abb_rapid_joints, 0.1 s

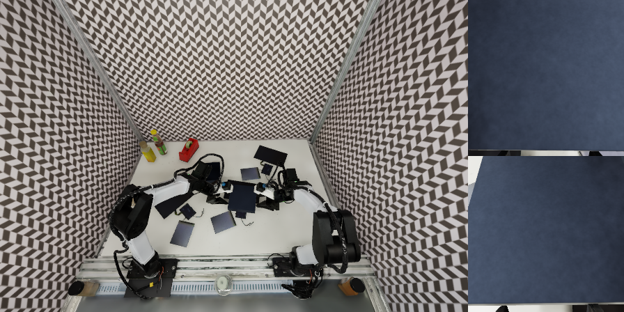R joints 3 83 46 -39 -51 -71, 256 -161 99, 11 77 -62, 99 -15 -2, 49. L joints -32 104 65 -24 43 57, 278 -7 89, -9 -76 -64, -99 15 -3, 50. Camera -112 -53 880, 64 1 -77, -1 -100 -2
T_ROB_R: MoveAbsJ [3.0,82.7,45.8,-38.9,-50.6,-71.0], vmax, fine, tool0;
T_ROB_R: g_MoveTo 49.3;
T_ROB_L: MoveAbsJ [-32.5,103.6,65.2,-24.3,43.3,56.5], vmax, fine, tool0;
T_ROB_L: g_MoveTo 49.7;

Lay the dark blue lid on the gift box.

T_ROB_R: MoveAbsJ [8.7,86.1,52.3,-34.3,-51.0,-63.1], vmax, fine, tool0;
T_ROB_R: g_MoveTo 48.0;
T_ROB_L: MoveAbsJ [-29.4,102.3,72.0,-32.8,51.6,64.0], vmax, fine, tool0;
T_ROB_L: g_MoveTo 48.1;
